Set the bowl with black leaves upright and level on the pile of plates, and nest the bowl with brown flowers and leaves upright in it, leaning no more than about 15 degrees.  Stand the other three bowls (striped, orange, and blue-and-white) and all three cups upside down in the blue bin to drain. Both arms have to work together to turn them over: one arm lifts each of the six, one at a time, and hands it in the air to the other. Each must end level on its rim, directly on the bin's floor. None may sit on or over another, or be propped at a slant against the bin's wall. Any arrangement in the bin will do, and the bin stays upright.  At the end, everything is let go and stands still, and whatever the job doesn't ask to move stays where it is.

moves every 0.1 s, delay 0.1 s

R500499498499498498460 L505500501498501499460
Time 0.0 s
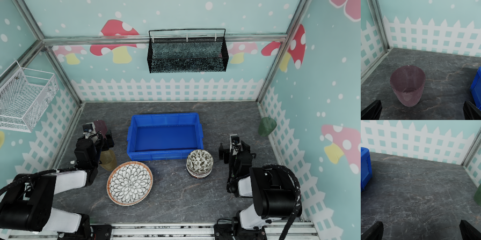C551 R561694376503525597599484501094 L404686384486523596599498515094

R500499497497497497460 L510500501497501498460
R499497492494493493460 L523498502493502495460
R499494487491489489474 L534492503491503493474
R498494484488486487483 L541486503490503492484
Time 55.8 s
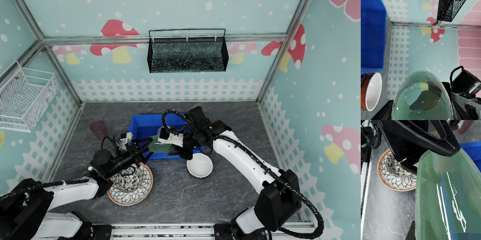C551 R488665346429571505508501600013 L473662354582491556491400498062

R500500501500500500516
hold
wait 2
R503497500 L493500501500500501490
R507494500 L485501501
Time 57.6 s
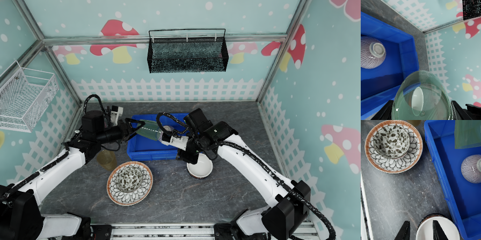C551 R497665342451586518528496596028 L460659373579534551548414483062

R520524493497517483500 L485523512498506530490
R520524493497517483500 L484522513498506530490
R521525493497518483500 L484522513498505530490
R522524494497518483500 L485521514498505530490
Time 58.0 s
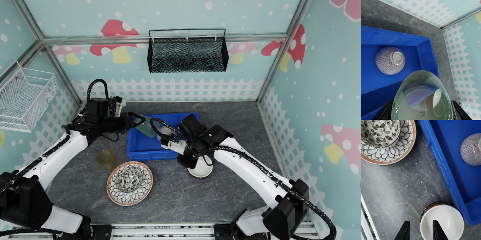C551 R499669340465591522538493592028 L457660381569552550569431478062

R522526494497518482500 L486521514498505530490
R522527494497517482500 L487520514498506530490
R521528494497517481500 L490519515498506530490
R522527493497517481500 L490518516498506530490
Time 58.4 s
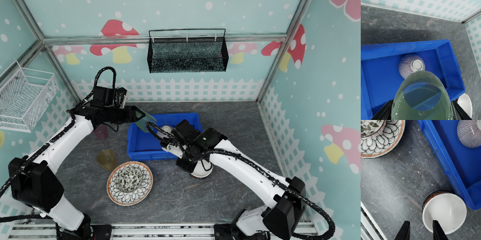C551 R501673338479595524548489587028 L454662390555567550584452473062

R523527493497517481500 L492518519499506530490
R523525494498517482500 L492518520499505529490
R521521496499513485500 L492518511497504523490
R520521496499512486500 L492520507496503520490
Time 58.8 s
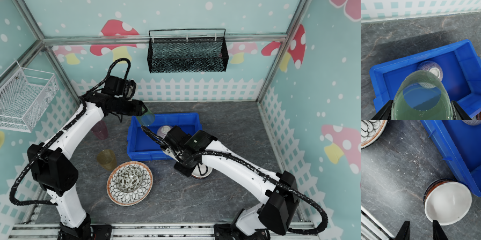C551 R504678337493597524556484581028 L455663400539576552591476467062

R519521496499510487500 L492520504496503517490
R519522496499509487500 L495518506497502516490
R518521496499508487500 L496518505496502514490
R517517497499507489500 L496516502496502511490
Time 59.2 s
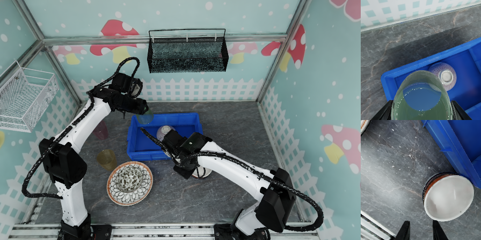C551 R505681336500597524560481577028 L455665404530580552593489465062

R516516497499506490500 L495517499496501509490
R516515497499505490500 L494518497495501508490
R516516497499505490500 L496519498496501507490
R516517497499504490500 L497520499495501506490
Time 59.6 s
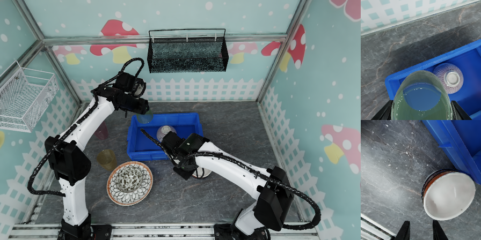C551 R506683337503597524562479575028 L454667405526581552593494464062

R516517497499504490500 L498519499496501506490
R515514497499503491500 L498516498496501505490
R513512498500503492500 L498512497497501504490
R513511498500503493500 L498510497497501503490
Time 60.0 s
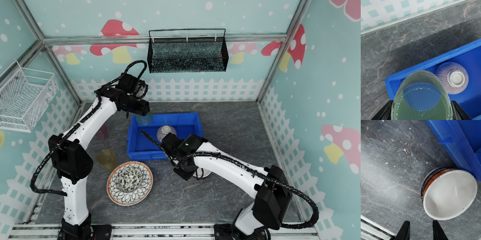C551 R507684336506597523563478575028 L454670406523582551593496463062

R513511498500503493500 L498509496497501502490
R512511498500502493500 L498509496497500502490
R510508499500502494500 L498509496497500502490
R506504499500501496500 L498509497497500502490
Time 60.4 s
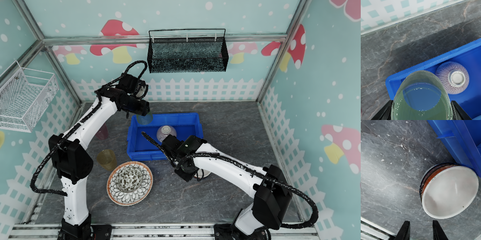C551 R509686336510597523563476574028 L454670406523582552593497463062

R504502499 L498509497497500502490
R503501499 L498508496497500501490
R502501498 L498507496497500501490
L499505497
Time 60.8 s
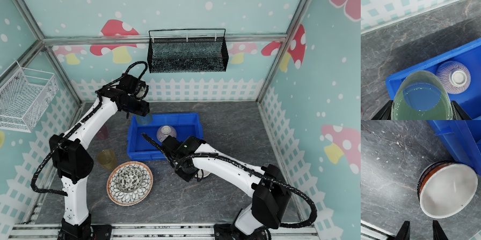C551 R510687336512596523563474573028 L454671406522583551593497463062

L499505497
L499504498
L499502499
hold
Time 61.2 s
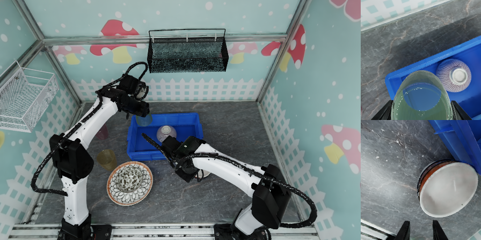C551 R510687336513596523563474573028 L454672405522584549593497463062

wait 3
R499502501 L501502502501500500490
R498503502500500501500 L502503504503500500490
R499507503 L502512504
R499510505 L503517505504501500490
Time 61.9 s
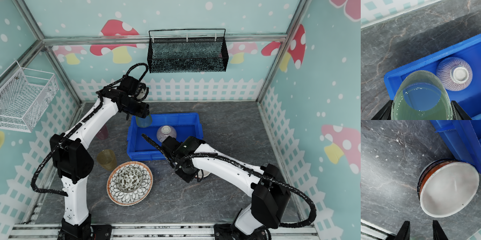C551 R510688336514597522563474573028 L453675404521585547593498463062

R498512507 L504517506505501500490
R497512508502499503500 L504513508507500499490
R496512509502499504500 L505510509508500498490
R497512511502499504500 L505510510508500497490
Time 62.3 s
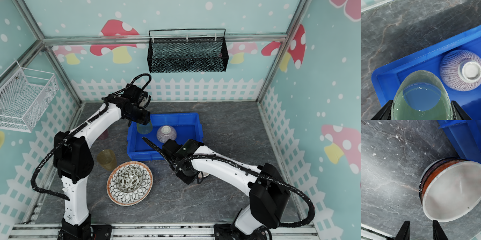C551 R511693335514597522562474574028 L453688403519588544593498463062

R497511512502500504500 L505508510509500497490
R497510511502500504500 L505505511509500497490
R496508509502500504500 L505499510509500497490
R496506508502499503500 L505495510508500497490
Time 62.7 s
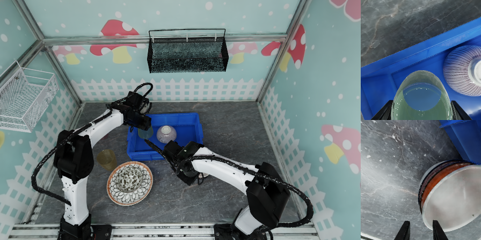C551 R512696336514597522563474574028 L453696403520587545593498463062

R496505508501500503500 L504495509507500498490
R497505508 L504496508506500498490
R498505508 L503498506505500498490
R498504507 L503499506505500499490
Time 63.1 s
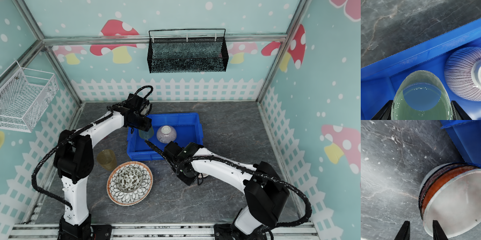C551 R512698337514596522563474573028 L453698404520586547593498462062

R498502506 L503497505504500499490
R498502506 L503497506504500499490
R498503506 L503499505504500499490
R498503506 L502501505504500499490
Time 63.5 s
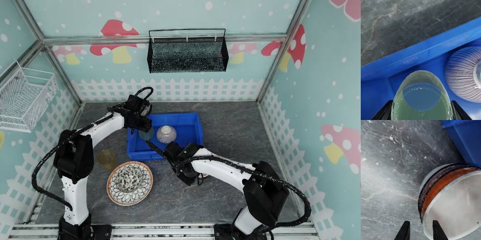C551 R512699337514596523563474573028 L454699404521586547593498462062

R498501505 L502501504503500499490
R497500505 L502498504
R497500505 L502498503
R497500505 L502498503
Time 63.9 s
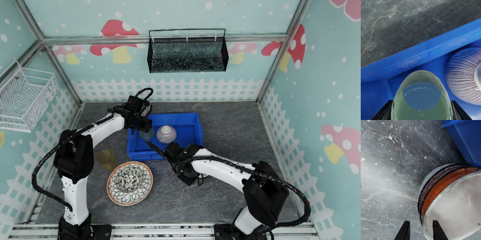C551 R512700337514596523563474573028 L454700404521585548593498462062

R497500505 L502498503
R498500504 L502498503
R498500502 L501498503
L501498502
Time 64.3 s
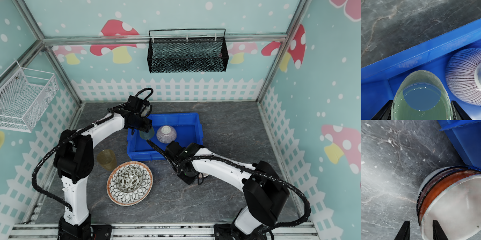C551 R511700339512597523563475573028 L454700405521585548593498462062

L501498502
L501498501
hold
hold
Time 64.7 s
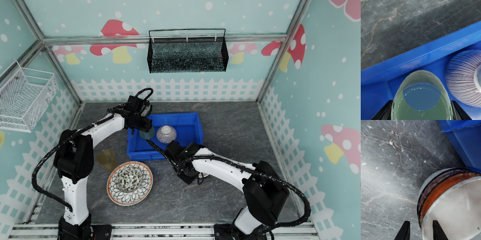C551 R511700339511597523563475573028 L454700405521584549593498462062

hold
R501499500500500500472 L500499500500500500514
R501499500500500500472 L499499500500500500514
R501499500500500500490 L499499500500500500513
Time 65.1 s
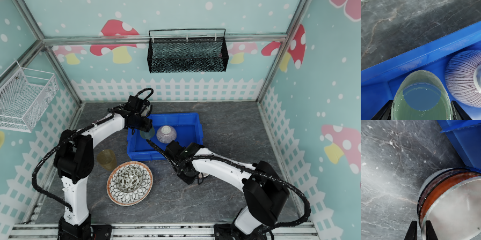C551 R511700339512597523563475573003 L454700405521584549593499462075

L499500499
hold
hold
hold
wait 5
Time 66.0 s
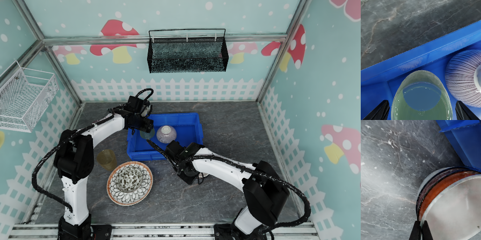C551 R511700339512597523563475573003 L454700405521584549593499462075

R500492500 L500491500
R500484500 L500484499
R499463500 L502472492498499493500
R499443500500500502498 L504460485497498487500
R494439503499502509498 L507455479497498480500
R493445502498504515498 L510456474496497476500
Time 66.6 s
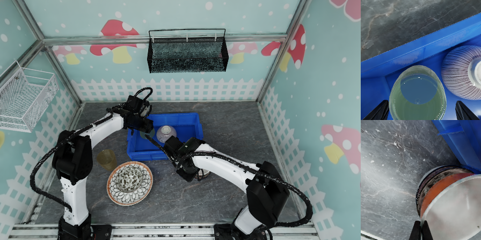C551 R509688339507597521564479574003 L455694402527584547592492462075

R493460499495505519498 L508469469493497474500
R489469499494505522498 L509481468491497473500
R483472500494505524498 L511484469491498472500
R479471504496504527498 L514479472493498471500
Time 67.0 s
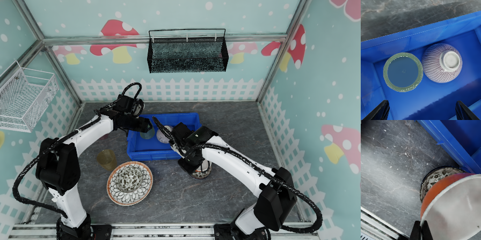C551 R508680339491599513572498569003 L456689391543580542589469467075

R476468506497504528498 L515473474495498470500
R474466508498505530498 L516469475496498469500
R472464510499505531498 L515469475495498469500
R471463512499505532498 L515470476495498470500
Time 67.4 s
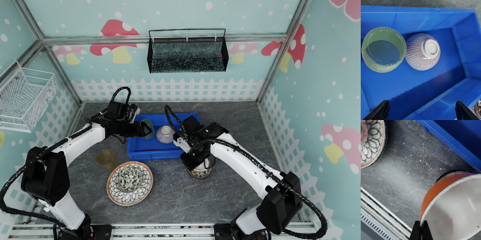C551 R505676339470595507575519563003 L458684382560569539580445474075

R471462513499505532498 L515470476495499470500
R471463513499505533498 L515470475495499470500
R472463513498505533498 L514469475495499469500
R473463512498504533498 L513468475495499469500
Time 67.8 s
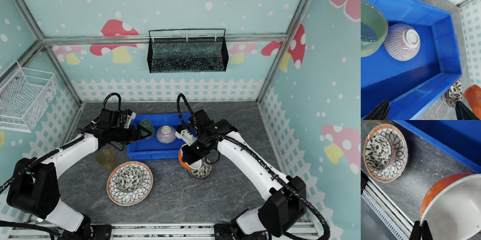C551 R501669342447585505572542555003 L461680373574555538564426482075

R474463512498504533498 L513467476496500469500
R474462513498504533498 L513466476496500470500
R474460513499503534498 L512465476497500470500
R475457515499503534498 L512464476497500470500
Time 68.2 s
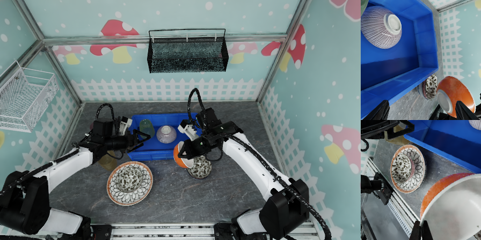C551 R497665345428570504564563544003 L463676364585537538544411490075

R476455515500503535498 L512464475497500470500
R478454515501503533498 L512464477497500471500
R481457511503501527498 L511467482499502477500
R483457510505500525498 L511468486500502480500
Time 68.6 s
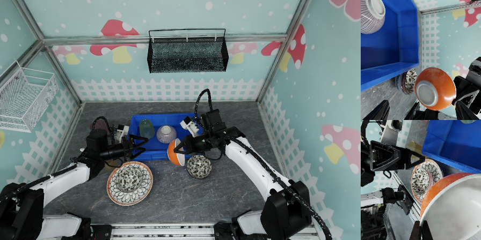C551 R494662348415552506551579533003 L465672357590519540522402497075

R486458509506499523498 L511470489501502482500
R488461508506499521498 L511474487501502484500
R490462507506499519498 L509477489501501486500
R491464505508498516498 L506479494502500489500
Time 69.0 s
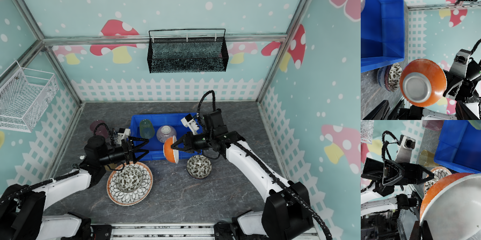C551 R491658351409540508540587529003 L468668353592507539508400500075

R493466503508498514498 L506481497502500491500
R494467503509497513498 L507482499502500492500
R495469502509497512498 L509486499502500493500
R495470502509497511498 L510490499501500494500
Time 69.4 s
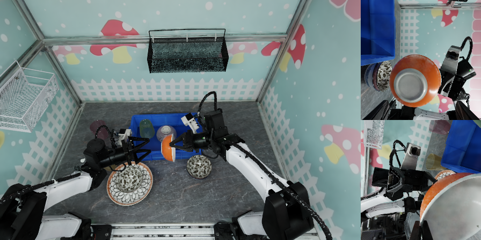C551 R491656352406534508535590527003 L470663352592500539501400499075

R495471501509497510498 L507494500500500496500
R496472500510497509498 L504496501500499497500
R497474500510497507498 L501497502
R497475500510497507498 L501497501
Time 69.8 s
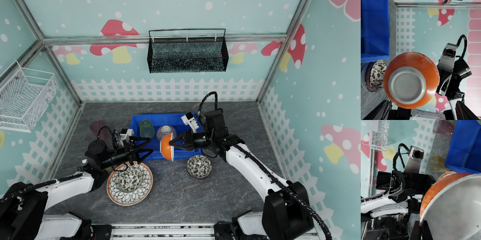C551 R490655352405531508532591526003 L471663352592498539499400499075

R497475500510497506498 L501497501
R497477500510498506498 L502497501
R498481501509499505498 L502498501
R498486502507499503498
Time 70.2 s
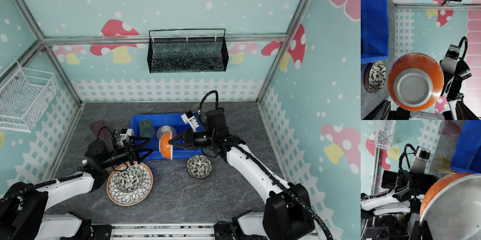C551 R490651351404526508528591532003 L471662352592497539498400499075

R499493502504500501498
R499499502
R499499502
R499499502
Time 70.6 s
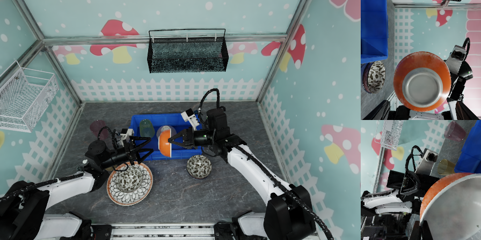C551 R490649351403525508526590534003 L471662352592497539497400499075

R499500502
R500500502
R500500502
R500500502
R500501502
R500502502
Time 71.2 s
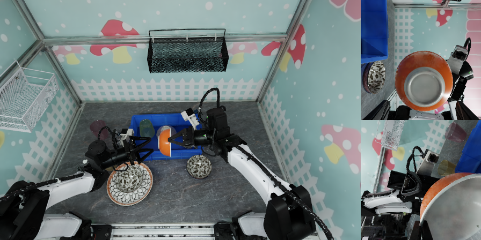C551 R490648352403524509526590535003 L471662352592497539497400499075

R500502501
R500503501
R500502500
R500502500
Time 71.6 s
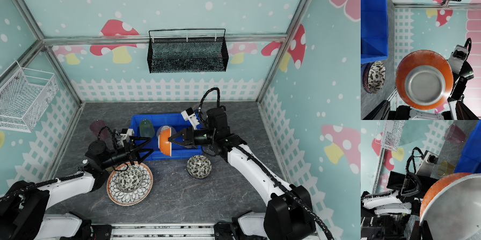C551 R490649352404525509526590536003 L471662352592497539497400499075

R500502500
R500502500 L503499503
L506498506500499500500
L510498508
L511497507
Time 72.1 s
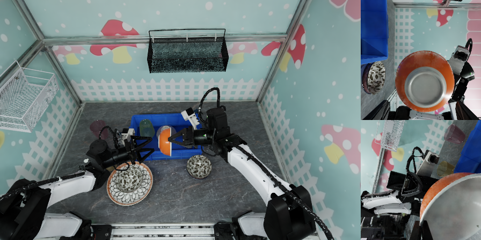C551 R490649352404525510526590536003 L473662353592497539497400499075

L510498507
L509498506
L508498506
L505497504
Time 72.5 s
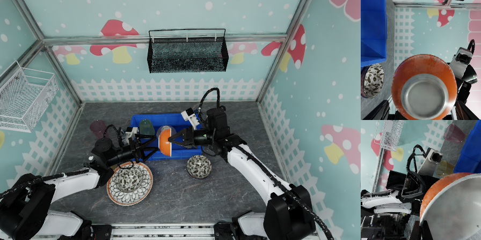C551 R490649352404525509527590535003 L477662354592498539498400500075

L504497504502500500500
L505497504
L506497504
L505497502
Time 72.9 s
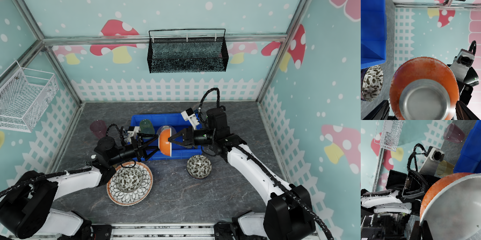C551 R490649352404525509527590535003 L479663356592498539498400500075

L502497501
L500497501
L500497501
L500497501
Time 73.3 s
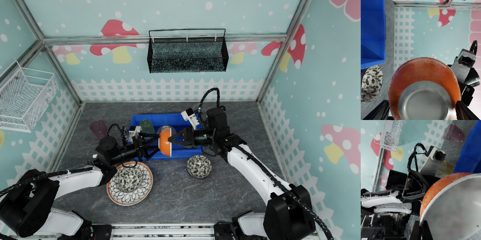C551 R490649352404525509527590535003 L479662356592498539498400500075

L500497501
L500497500
L500497500
L500498500
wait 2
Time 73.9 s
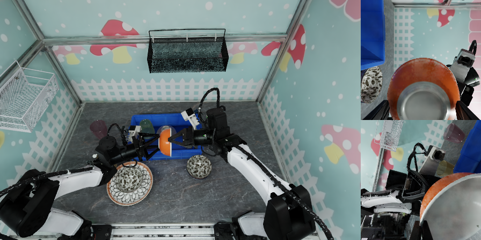C551 R490649352404525509527590535003 L479662356592498539498400498075

L500499500500500500460
L500500500499500500460
L500500499499501500460
L501500498499501500460
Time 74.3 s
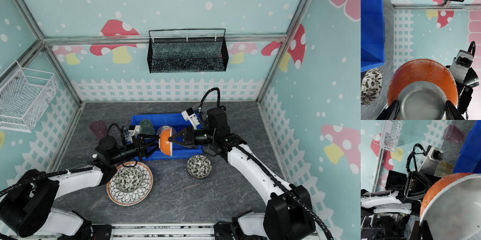C551 R490649352404525510527590535003 L479662356592497540498400498051

L501500498499501500460
L501500498499501500460
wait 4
R500500500500499501526
R500500500500499501526
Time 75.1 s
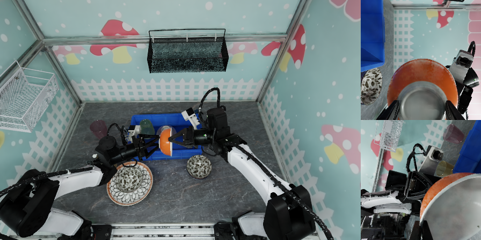C551 R490649352404525510527590535010 L479662356592498540498400499051

R500500500499500500518
R500503500 L498495502
R500504500 L497494503503499498490
R501504500 L497494503503499498490
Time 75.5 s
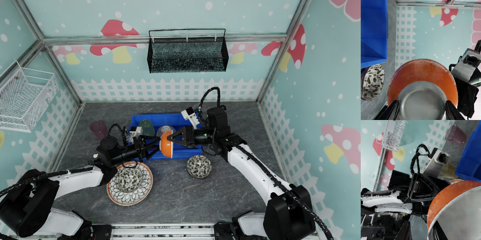C551 R490648352403524509526590536028 L480663355592500538499400501051

R506503500 L490495503503499500490
R511503500 L483495503503499501490
R520505499497501496500 L478499507505501508490
R528507499497502493500 L477503509507503515490
R530513498496502489500 L483509510508506522490
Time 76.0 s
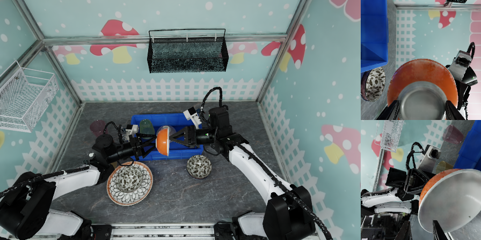C551 R494649354404526511529589534028 L474662358592502539503400497051

R529520495494502486500 L489513509507507526490
R527529493492502484500 L492519506506508528490
R528536494490503482500 L492524503504509530490
R529541495489504480500 L490527503503508530490
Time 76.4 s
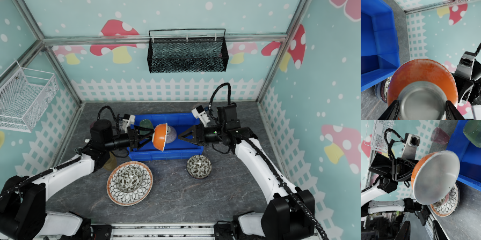C551 R502651355408537513540586532028 L472660364591519536525404485051

R529540494489505478500 L489530504502508531490
R530538493489505478500 L488535505500507532490
R530537492489504478500 L486537505500506532490
R532537492489504478500 L484535504500506532490
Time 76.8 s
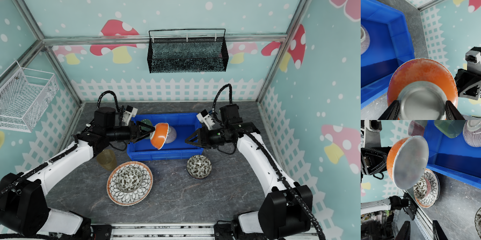C551 R509660355417554514556579524028 L470662368586539533548416476051

R532537492488504478500 L484533503500506532490
R533536490488504478500 L484530503500506532490
R533535490488504478500 L483529503500506533490
R533534489488503478500 L483528501500507533490
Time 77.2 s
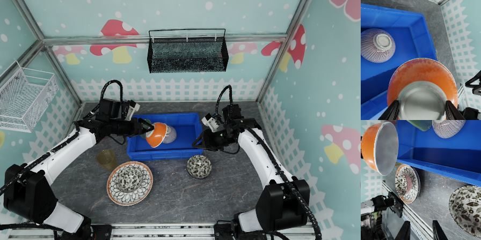C551 R517668355429570513571569516028 L467665373573559534568433469051

R534533488488503478500 L483528501499507533490
R534532487488503478500 L481527501499507533490
R535532486488503478500 L480526501499506533490
R535531486488503478500 L479525501499506533490
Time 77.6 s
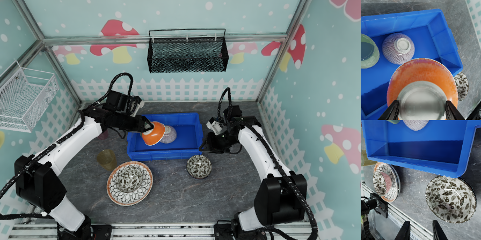C551 R525676355444582510583555509028 L464667377556575535582456462051

R535530486488503479500 L479524500498506532490
R528523486489502483500 L481522497497504526490
R524522486490501485500 L481523495496504523490
R520521485490501487500 L482524494496503521490
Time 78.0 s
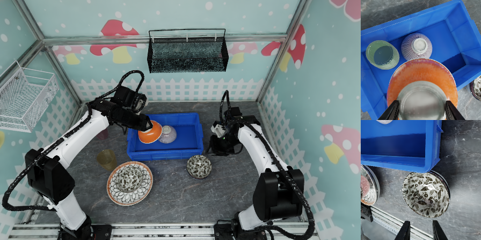C551 R532682355457590506590543504028 L461669380540584536588477458051

R519521486490501488500 L485522496496503519490
R517520485490501489500 L487521496496503517490
R515518484491501491500 L488519495496502515490
R513517483491501493500 L488519494495502513490
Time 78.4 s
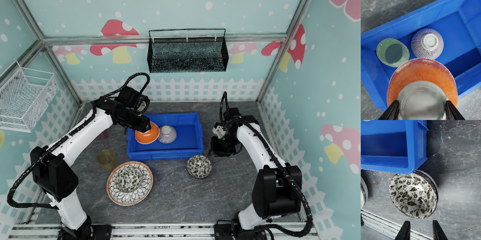C551 R535685355465593505594535503028 L459672381530588537589488455051

R511517482491501494500 L489520493495501511490
R510519482491501494500 L490522494495501510490
R510520483491501494500 L491523493495502510490
R509518484491501494500 L492524493495502510490
